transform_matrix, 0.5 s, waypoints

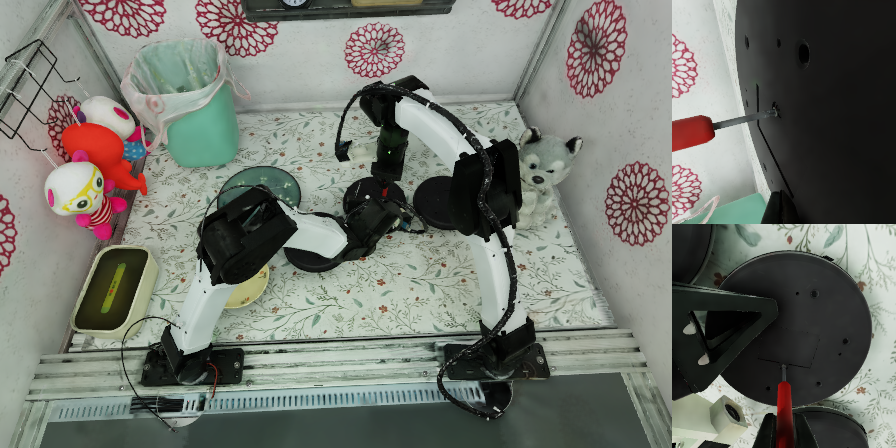R 384 -103 116, 0 6 -100, 98 -21 -1, 9. L 375 -47 46, 89 -2 -45, -45 10 -89, 0. Camera -198 -1 832, 55 1 -84, -1 -100 -2
right matrix: 0.214 0.977 0.001 0.384 0.975 -0.213 0.056 -0.103 0.055 -0.011 -0.998 0.116; gripper: 0.009
left matrix: -0.061 -0.446 0.893 0.375 -0.995 0.096 -0.020 -0.047 -0.077 -0.890 -0.450 0.046; gripper: 0.000

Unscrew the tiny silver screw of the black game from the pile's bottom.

right matrix: -0.804 0.594 -0.008 0.379 0.594 0.804 -0.004 -0.109 0.005 -0.008 -1.000 0.111; gripper: 0.000
left matrix: -0.065 -0.459 0.886 0.373 -0.994 0.108 -0.017 -0.045 -0.088 -0.882 -0.463 0.041
